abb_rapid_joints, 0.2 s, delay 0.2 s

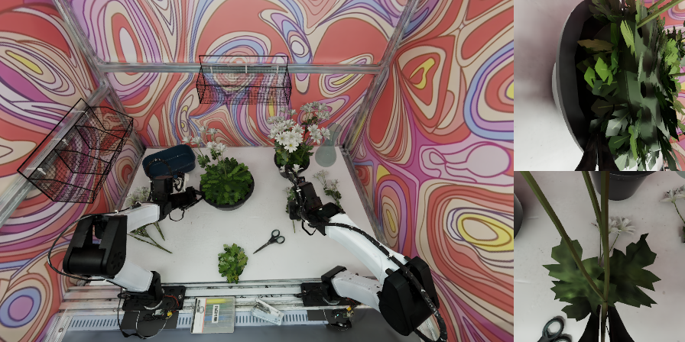R joints 27 64 42 -31 15 17, 284 -213 125, 63 3 -78, 7 -100 1, 5. L joints -5 88 39 8 36 -33, 364 175 90, 55 -64 -54, -5 -67 74, 4. Camera -145 -34 857, 64 -2 -77, -2 -100 1
T_ROB_R: MoveAbsJ [26.7,63.8,42.0,-31.2,14.6,16.6], vmax, fine, tool0;
T_ROB_R: g_MoveTo 4.7;
T_ROB_L: MoveAbsJ [-4.9,87.8,38.7,7.6,36.4,-32.9], vmax, fine, tool0;
T_ROB_L: g_MoveTo 3.9;

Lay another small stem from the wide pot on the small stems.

T_ROB_R: MoveAbsJ [11.3,75.9,52.3,-43.7,4.0,8.1], vmax, fine, tool0;
T_ROB_R: g_MoveTo 1.9;
T_ROB_L: MoveAbsJ [-4.9,88.5,37.9,4.1,35.2,-33.1], vmax, fine, tool0;
T_ROB_L: g_MoveTo 3.3;
